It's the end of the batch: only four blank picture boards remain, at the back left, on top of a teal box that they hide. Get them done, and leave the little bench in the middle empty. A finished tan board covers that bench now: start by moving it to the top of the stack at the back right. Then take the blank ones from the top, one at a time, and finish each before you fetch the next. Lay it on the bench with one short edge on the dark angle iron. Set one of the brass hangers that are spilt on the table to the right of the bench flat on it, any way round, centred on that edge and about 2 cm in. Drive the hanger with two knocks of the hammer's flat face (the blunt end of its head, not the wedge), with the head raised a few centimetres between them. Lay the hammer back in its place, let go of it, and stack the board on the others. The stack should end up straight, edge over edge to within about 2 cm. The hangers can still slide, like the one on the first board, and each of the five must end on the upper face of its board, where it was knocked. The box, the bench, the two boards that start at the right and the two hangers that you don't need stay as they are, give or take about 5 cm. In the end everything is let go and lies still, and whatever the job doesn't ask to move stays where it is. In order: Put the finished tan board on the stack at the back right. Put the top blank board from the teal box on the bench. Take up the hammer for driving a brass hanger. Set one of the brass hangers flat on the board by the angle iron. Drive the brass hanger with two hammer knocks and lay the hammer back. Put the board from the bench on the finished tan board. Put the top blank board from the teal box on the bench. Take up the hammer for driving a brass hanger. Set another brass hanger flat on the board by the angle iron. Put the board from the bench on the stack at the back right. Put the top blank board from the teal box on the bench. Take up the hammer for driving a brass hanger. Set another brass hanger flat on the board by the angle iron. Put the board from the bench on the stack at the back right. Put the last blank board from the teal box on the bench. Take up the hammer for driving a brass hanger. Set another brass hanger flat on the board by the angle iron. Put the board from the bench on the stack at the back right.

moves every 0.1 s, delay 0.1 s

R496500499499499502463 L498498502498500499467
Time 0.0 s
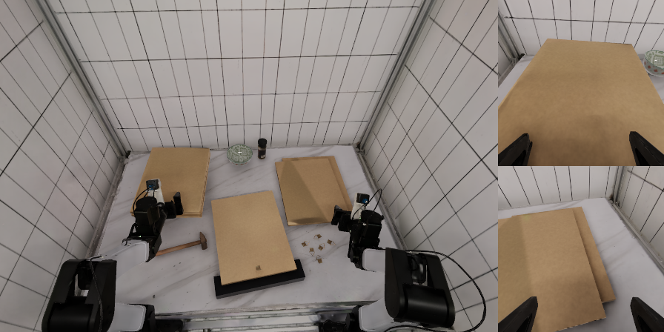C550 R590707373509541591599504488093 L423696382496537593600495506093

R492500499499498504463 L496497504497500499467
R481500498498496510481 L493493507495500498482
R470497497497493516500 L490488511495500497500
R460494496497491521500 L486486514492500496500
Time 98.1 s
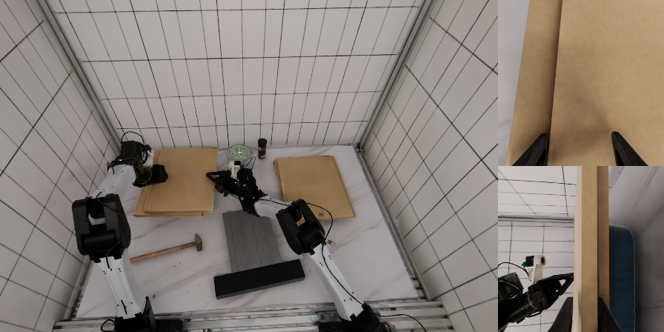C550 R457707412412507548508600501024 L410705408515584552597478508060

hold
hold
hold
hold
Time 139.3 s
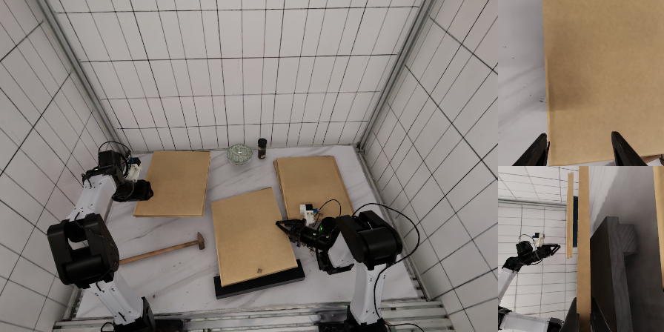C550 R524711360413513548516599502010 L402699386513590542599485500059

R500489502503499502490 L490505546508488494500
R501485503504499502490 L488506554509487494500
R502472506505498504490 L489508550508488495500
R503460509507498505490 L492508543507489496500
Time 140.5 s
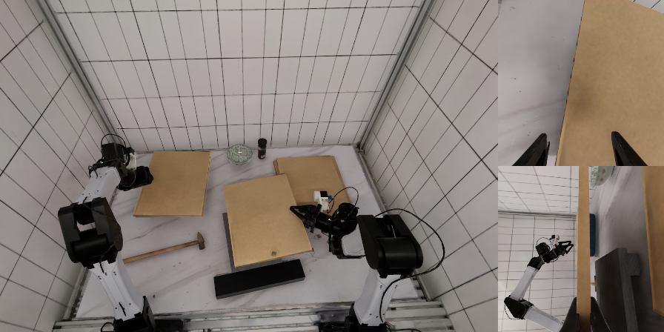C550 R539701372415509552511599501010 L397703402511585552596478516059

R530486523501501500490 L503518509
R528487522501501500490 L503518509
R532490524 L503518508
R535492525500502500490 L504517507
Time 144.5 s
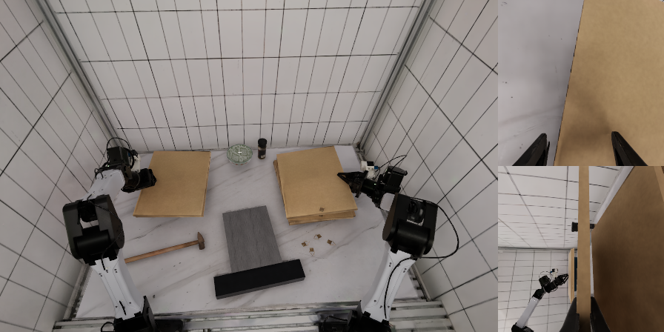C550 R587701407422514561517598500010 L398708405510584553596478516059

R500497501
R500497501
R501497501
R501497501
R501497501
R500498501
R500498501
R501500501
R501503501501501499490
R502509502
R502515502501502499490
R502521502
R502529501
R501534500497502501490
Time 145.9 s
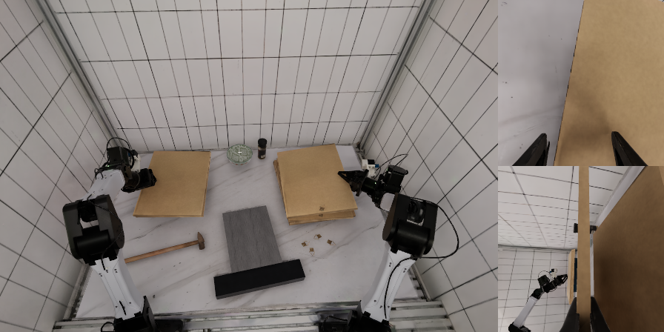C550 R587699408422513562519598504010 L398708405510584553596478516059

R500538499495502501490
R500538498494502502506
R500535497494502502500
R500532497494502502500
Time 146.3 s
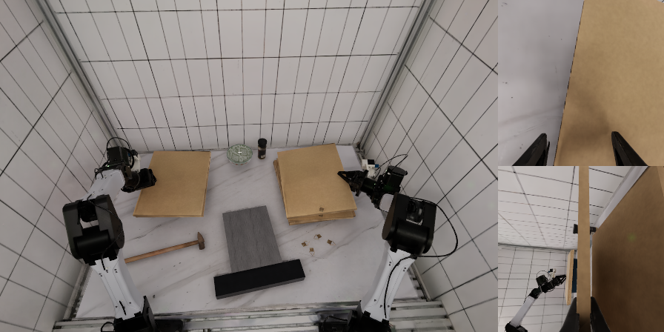C550 R587701409422512562520598506010 L398708405510584553596478516059

R500532497494502502500
R499532497493502502500
R499533497493502502514
R499530497493502502500
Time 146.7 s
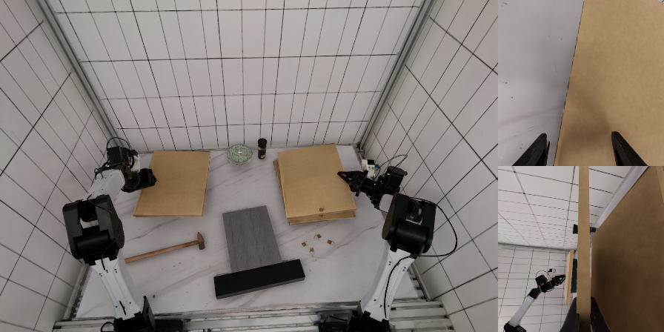C550 R587703408422512562519598504014 L398708405510584553596478516059

R500524498495502501495
R501515500498502499486
R502507501501502498492
R502503502501502498500
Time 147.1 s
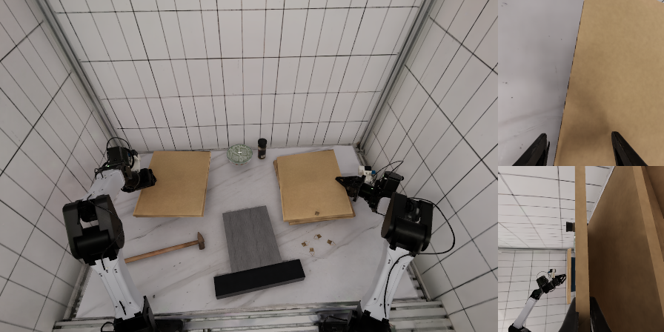C550 R587708407422513561516599500011 L398708405510584553596478516059

R502503502
R502502502
R502503503501501495508
R501503504501501492508
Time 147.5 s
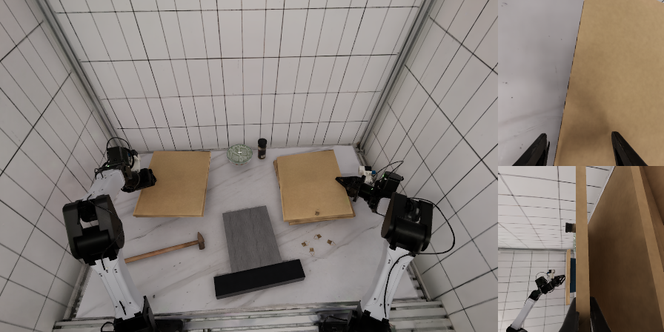C550 R587708407423514562518598500013 L398708405510584553596478516059

R501504505501500486512
R501502508502499481508
R503498510504499476512
R501496510505499473508
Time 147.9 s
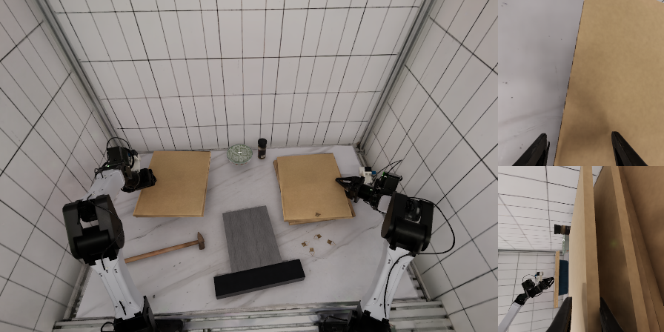C550 R589713409427525563532595499030 L398708405510584553596478516059

R498496509505498473510
R497493508505497472506
R498495508504498472500
R499497507503499473500
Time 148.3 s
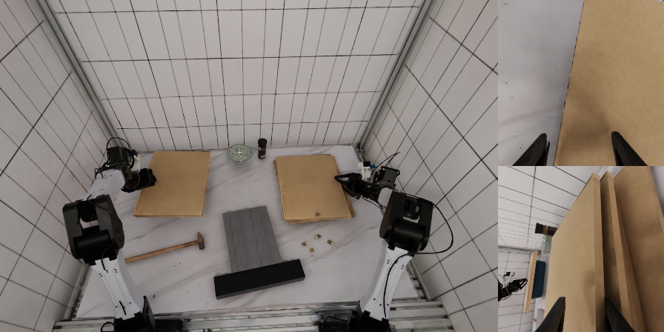C550 R589714412432537564551586504039 L398708405510584553596478516059

R503497505501499479500
R508496503500500484500
R512496500498500490500
R513497498497500495500
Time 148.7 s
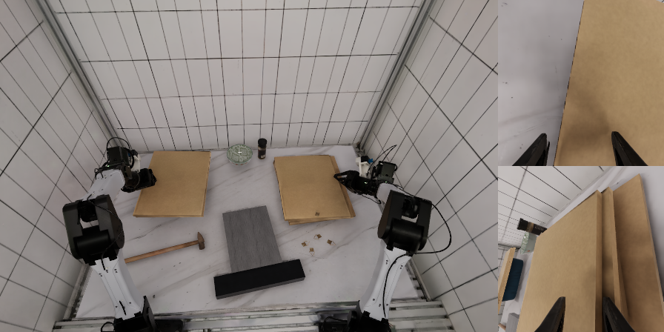C550 R591714414440546565567574509039 L398708405510584553596478516059

R514498497496500498500
R516501496495500500500
R513492489494500501500
R507483482493500502500
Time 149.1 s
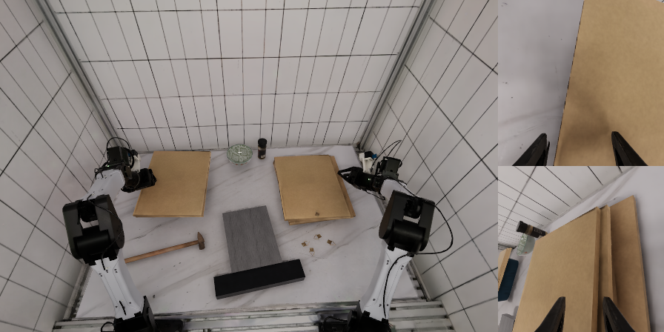C550 R596709416443547567571569512039 L398708405510584553596478516059

R485485481492499504485
R466480485494498505485
R455476489496498505491
R459480493496499504500
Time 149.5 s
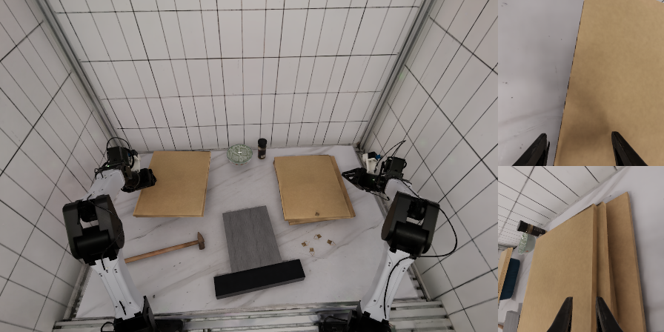C550 R592707412441548565569572509025 L398708405510584553596478516059

R458483496497500504500
R460486496496501504500
R458487495496502505500
R466486497497502504500
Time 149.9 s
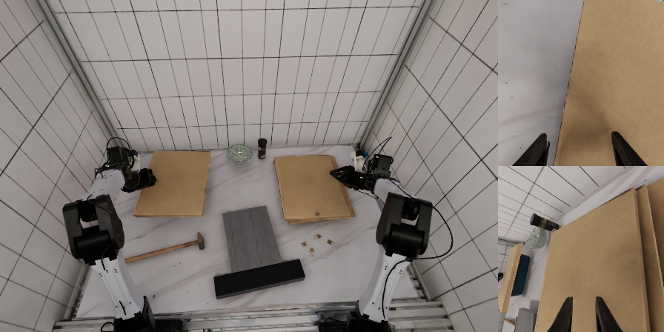C550 R581704412438548563567573510024 L398708405510584553596478516059

R464484497498502504500
R464484498498502505500
R458485497497502505500
R465486497497502504500
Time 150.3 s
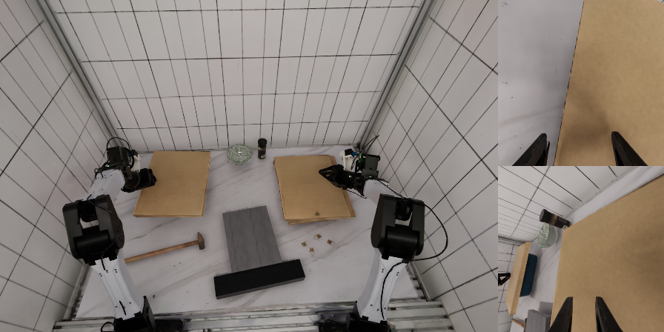C550 R567702411436545562564576510024 L398708405510584553596478516059

R464487497497502505500
R464488497498502505500
R459488497498502506500
R465489497498502505500
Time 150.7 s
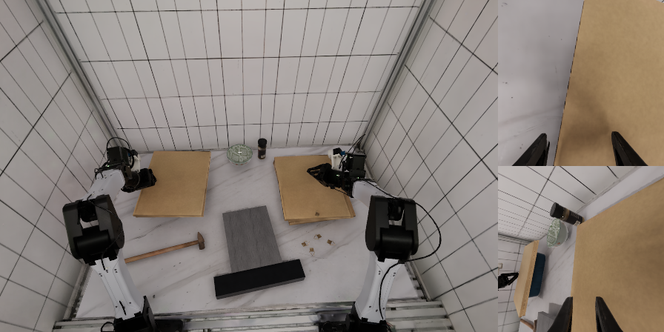C550 R555701411433543561561579510024 L398708405510584553596478516059

R464488498498502506500
R465487498498503506500
R460488498498503507500
R466489497498502505500
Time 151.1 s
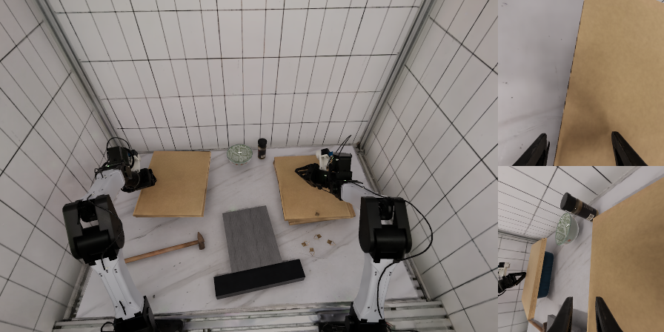C550 R543700411431541560557582510024 L398708405510584553596478516059

R465489498499501506500
R465490499499502507500
R460493499498502508500
R466498498497502506500
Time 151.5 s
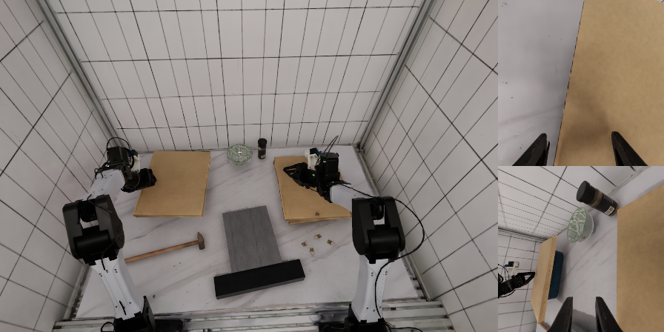C550 R532697411428536559552585512024 L398708405510584553596478516059

R465502498496501507500
R465508499495502507500
R461512500494501508500
R466516499493501506500
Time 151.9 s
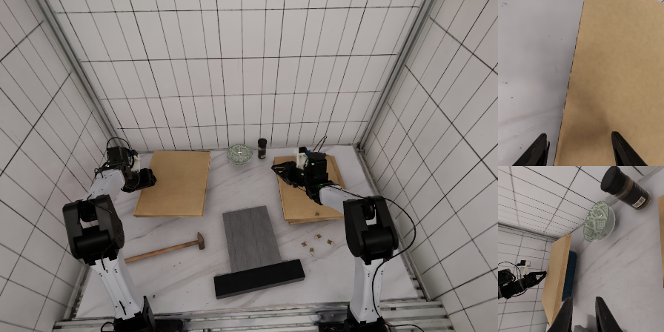C550 R520695410424530558546588514024 L398708405510584553596478516059

R465515500493501507500
R464511503494501508500
R459508505496501509500
R465506504496501507500
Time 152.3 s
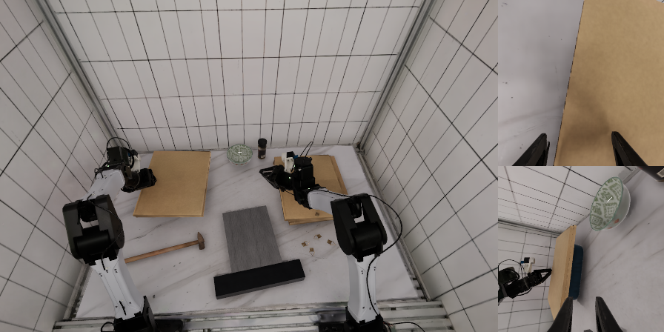C550 R508699409421527555539591511024 L398708405510584553596478516059

R464506503496500508500
R464505504496501509500
R459507506496500510500
R466508504496500508500
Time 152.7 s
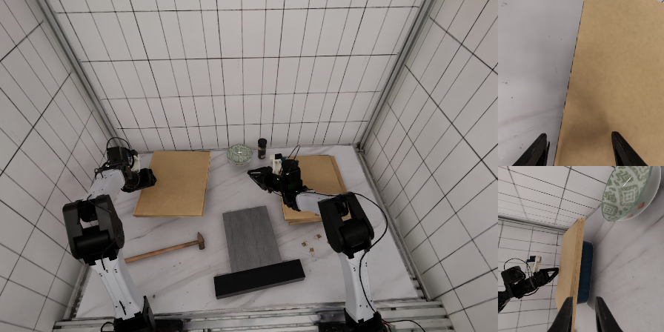C550 R498700408418522553533594511024 L398708405510584553596478516059

R464510502495500508500
R463509503495500509500
R458510505495499510500
R465510503495499508500
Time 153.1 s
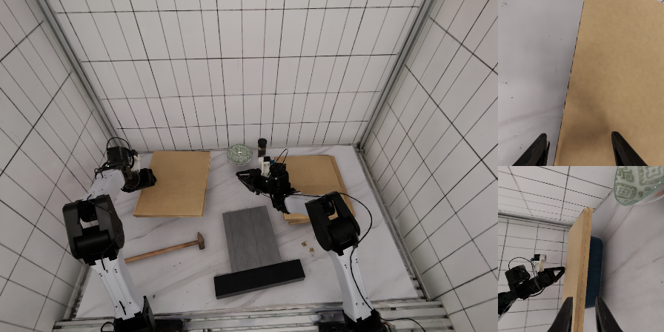C550 R486702408415517550525596510024 L398708405510584553596478516059

R465513501494499508500
R465513502494499509500
R462512504494499510500
R470512502494500507500
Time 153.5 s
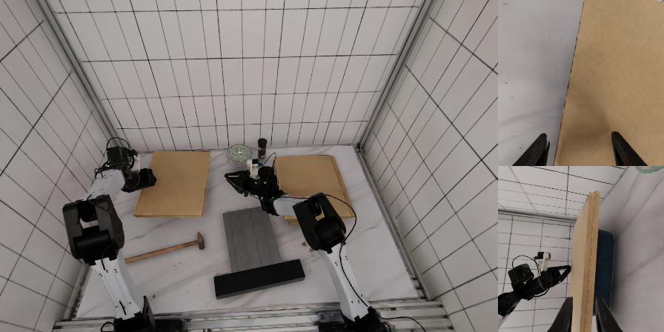C550 R473705409412509546515599508024 L398708405510584553596478516059

R476512500494500506500
R479510501494500505500
R486507504496501504500
R485508506496501502500
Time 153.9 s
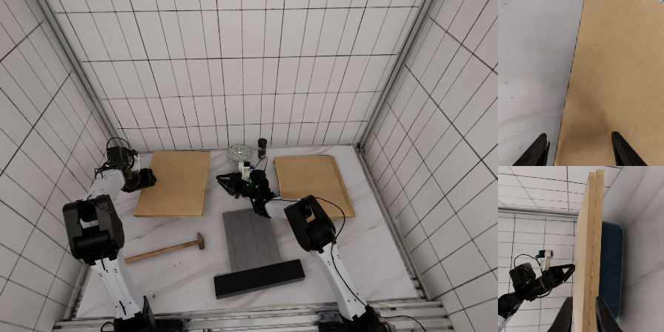C550 R466706408410506544509599505024 L398708405510584553596478516059

R485509506496502501500
R487508506496502500500
R488512505495502499500
R488515504494502498500
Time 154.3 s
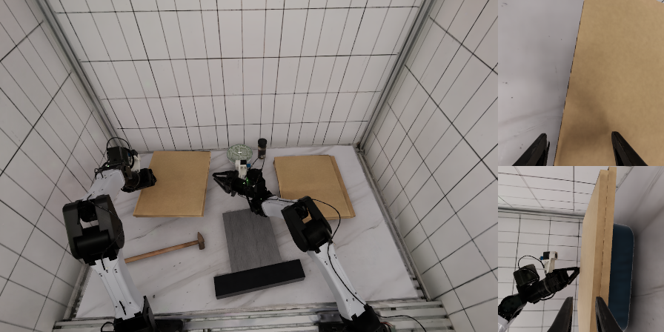C550 R463704409410502544506600508024 L398708405510584553596478516059

R488517506494502498500
R489519505493502498500
R489520504493501498500
R489519504493501497500
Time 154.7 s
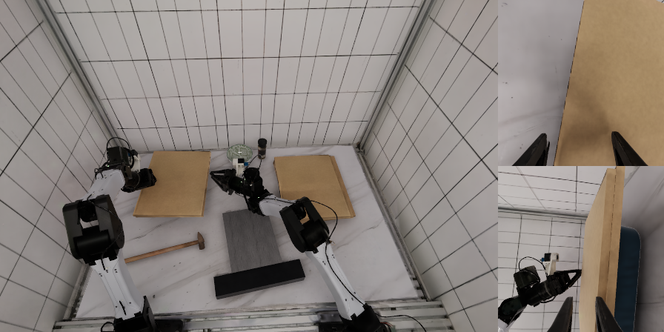C550 R461704411410501544506599508024 L398708405510584553596478516059

R491518503493501497500
R493518501493502497500
R495517500493502497500
R495518500493502497500
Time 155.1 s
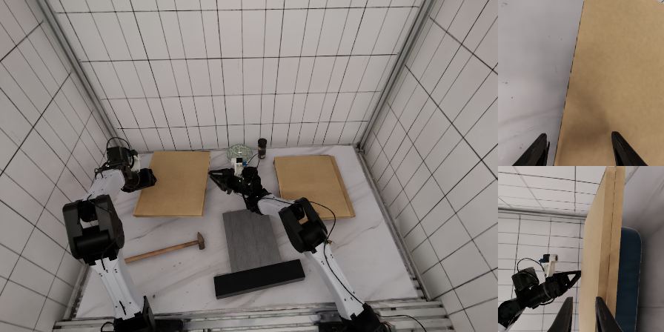C550 R460704412410502544506600508024 L398708405510584553596478516059

R496517500494501498500
R496517500494501498500
R496515500495501498500
R497511500496501498500
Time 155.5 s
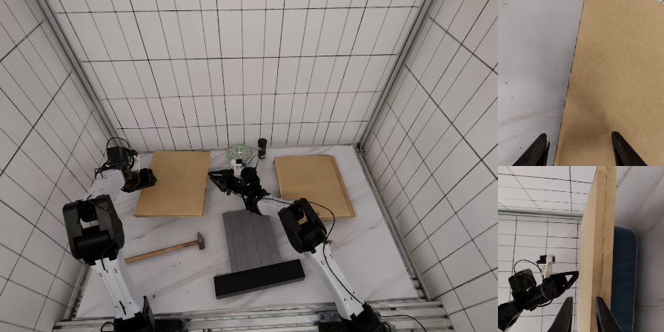C550 R459707412410504544507600505024 L398708405510584553596478516059

R499505500
hold
R501497501
R501496501
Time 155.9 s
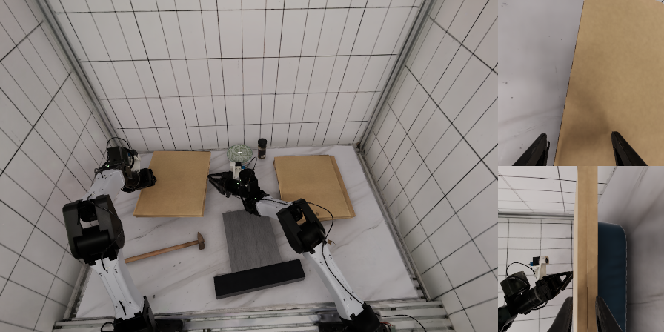C550 R458709411411508545509600501024 L398708405510584553596478516059

R501496501
R501497501
R501497501
R501497500
R501498500
R501498500
R501498500
R504497500
R506497500
R514496499
R519496497
R529492492501499492500
R534478490504498485500
R535464486508496480500
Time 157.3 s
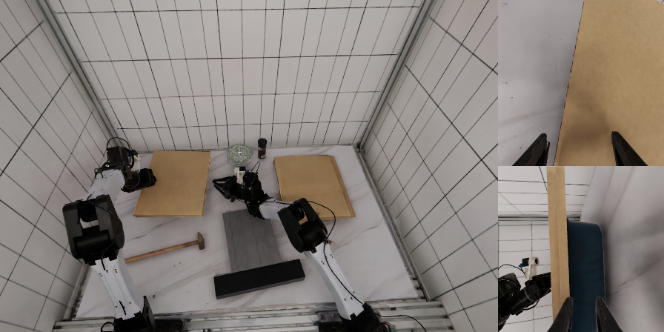C550 R466718409412518545517598495024 L398708405510584553596478516059

R533458485510494477500
R533471481509493474535
R536491478505493471535
R538508475501494469519
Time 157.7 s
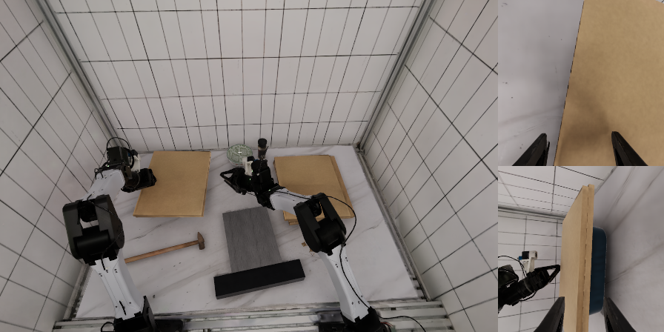C550 R475703407415530544536593508058 L398708405510584553596478516059

R541514474499495468500
R542512474500495468500
R543507474501495468500
R544504474502496469500
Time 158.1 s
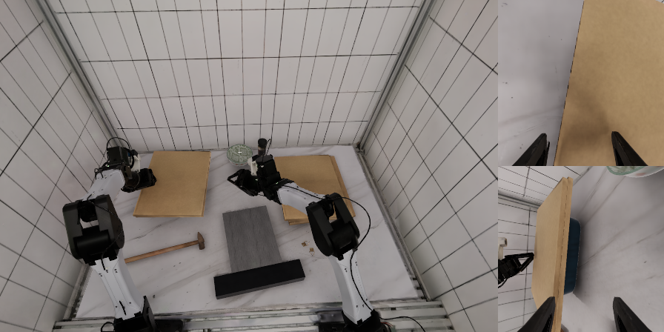C550 R485706402425552541560579511059 L398708405510584553596478516059

R545504474502496469500
R546506473501496468500
R547507473501496468500
R548507473501496468500
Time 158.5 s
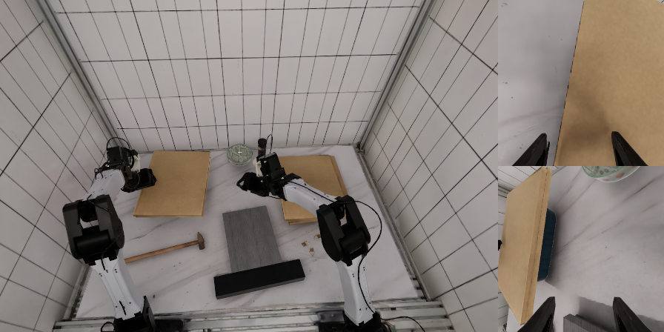C550 R496706397440569541579559516059 L398708405510584553596478516059

R549506473501496468500
R549505474501496468500
R550504473501496468500
R549503472500496468500
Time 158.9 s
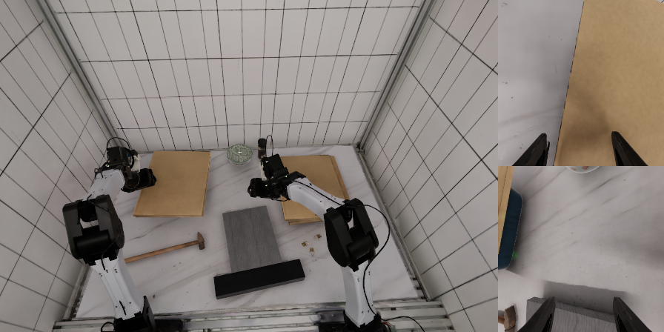C550 R508708392460581542592534521059 L398708405510584553596478516059

R549502472500496468500
R548501473501497468500
R549501473501497468500
R547499473501496469500
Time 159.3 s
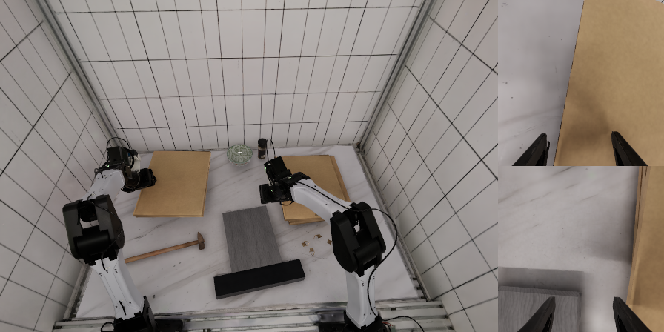C550 R521709388484588544597506523059 L398708405510584553596478516059

R544497473501496470500
R536495477500496475500
R528494480500497480500
R520499485500498487500
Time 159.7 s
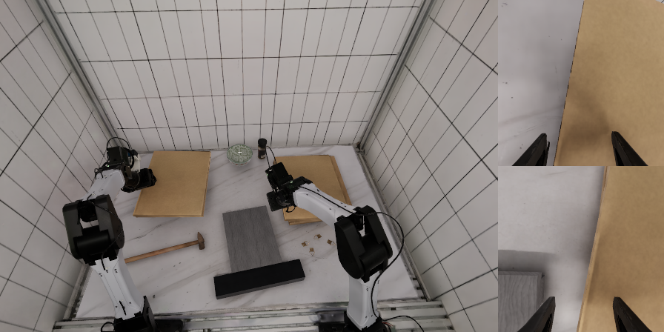C550 R529710384501589545595486526059 L398708405510584553596478516059

R515504486499498491500
R512508488499499494500
R509507492500499496500
R508507494
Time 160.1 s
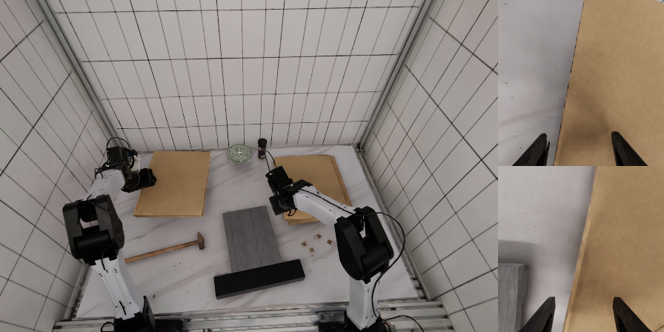C550 R533712382507589545594478527059 L398708405510584553596478516059

R508507494
R509505495
R510503494
R511501495
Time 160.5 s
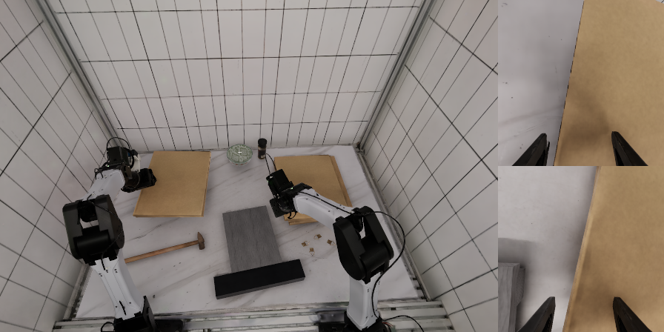C550 R533715382507589546593478528059 L398708405510584553596478516059

R512500494
R514499494
R514498494
R514497494
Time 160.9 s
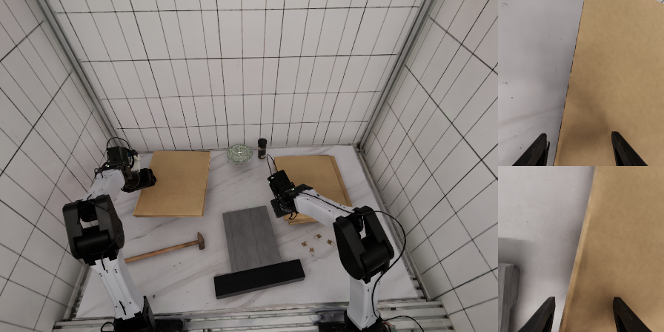C550 R535716382508589546593477528059 L398708405510584553596478516059

R513495494
R511495493
R509494493
R507493493
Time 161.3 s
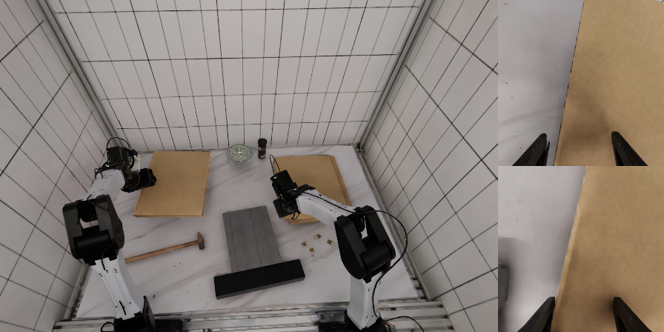C550 R537717382508589546593477528059 L398708405510584553596478516059

R507494493
R507494493
R507494493
R507495493
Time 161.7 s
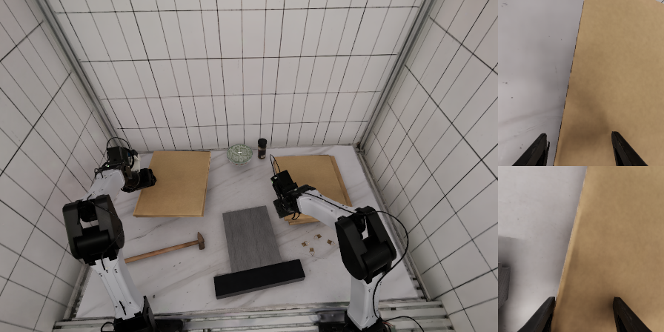C550 R537716382508588546593477529059 L398708405510584553596478516059

R507497495
R506501496
R505502497
R504502497
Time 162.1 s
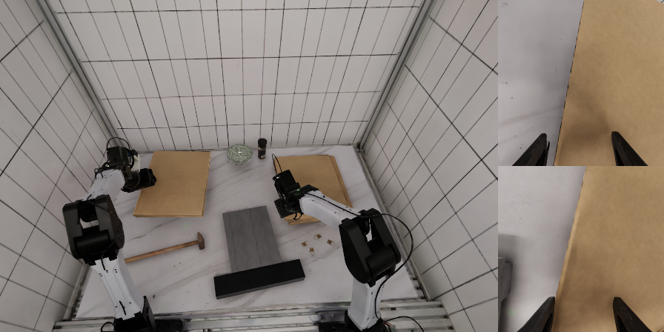C550 R537714381507588547593477529059 L398708405510584553596478516059

R504502497
R504502497
R503502498
R503502498
R502502499
R501502499
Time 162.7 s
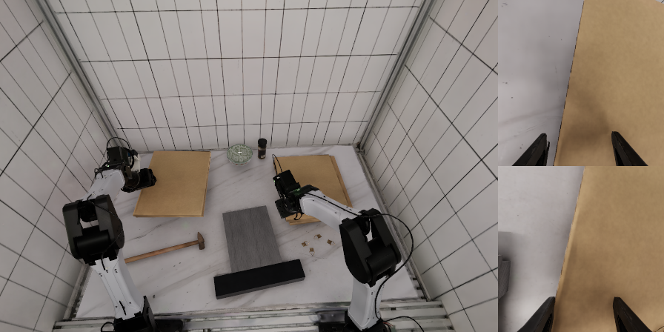C550 R538714380508589546593477529059 L398708405510584553596478516059

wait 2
R502501500
R503501500
R503501500
R504501500
R503500501
R503500501
R502499502
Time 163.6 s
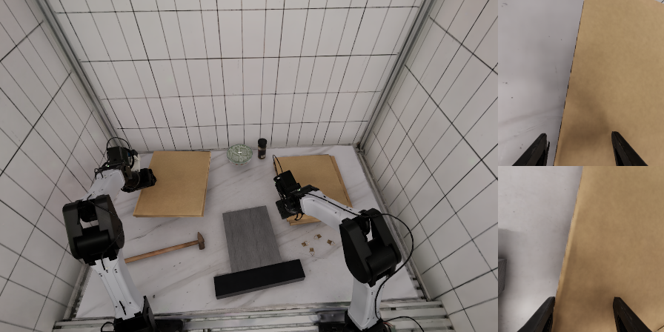C550 R539715380509589545593476529059 L398708405510584553596478516059

R501499502
R498498502
R496497501
R491493501
R486489501
R482480501
R479471503
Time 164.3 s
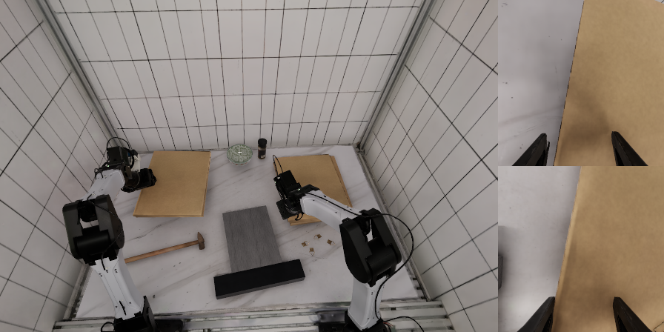C550 R540715379511589544593475529059 L398708405510584553596478516059

R467474510502501511465
R457481514502502521465
R450488516501503528481
R445494516499502532500
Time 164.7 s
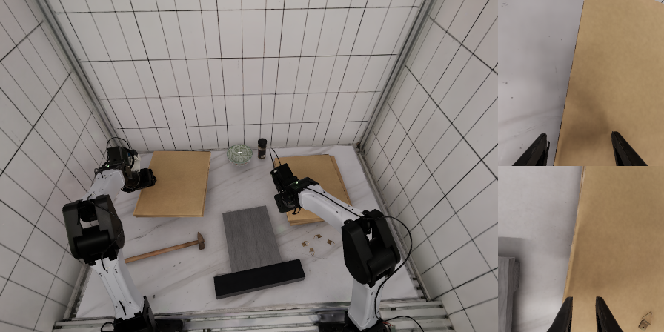C550 R536707381508589545594479526025 L398708405510584553596478516059

R441495519499502535500
R438494521499502536500
R436491522500502537500
R437486524500502538500
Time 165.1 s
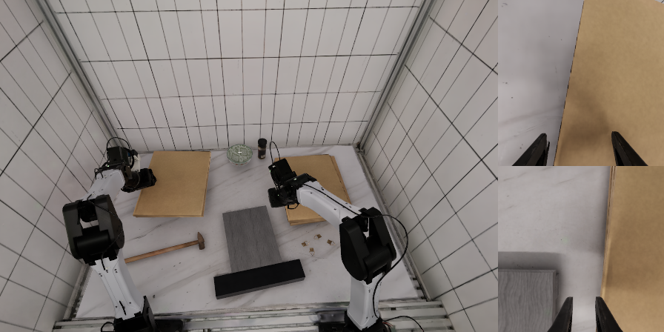C550 R523706384485589542598507521024 L398708405510584553596478516059

R437484524501501538500
R438481525501501538500
R438481525501501538500
R437480525501501538500
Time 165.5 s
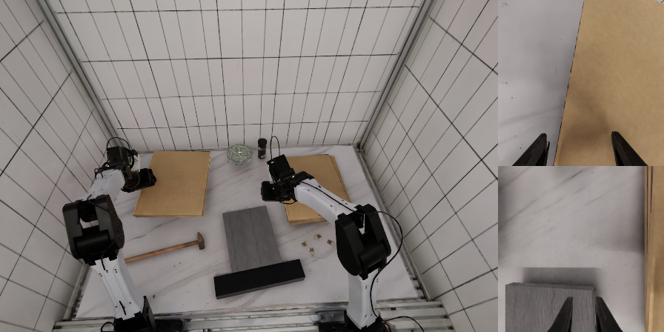C550 R514705388466584542594530516024 L398708405510584553596478516059

R437479525502501538500
R437478525502501539500
R437477524503500539500
R437478523503499539500
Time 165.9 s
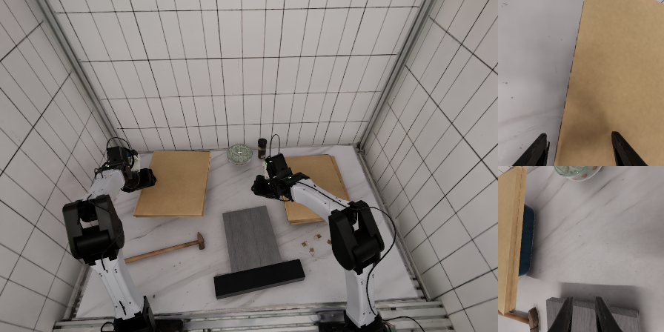C550 R503703394447573544583555508024 L398708405510584553596478516059

R438480522503499538500
R438483519503499538500
R437487516503498538500
R436489514503497538500
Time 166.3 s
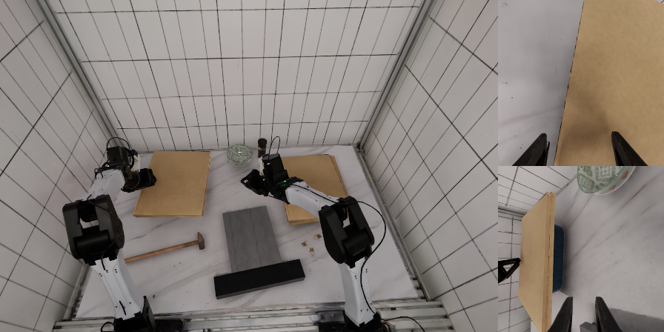C550 R491703402431553549561579501024 L398708405510584553596478516059

R438493512504496538500
R440496511504497537500
R442495511505497537500
R444489510507496535500
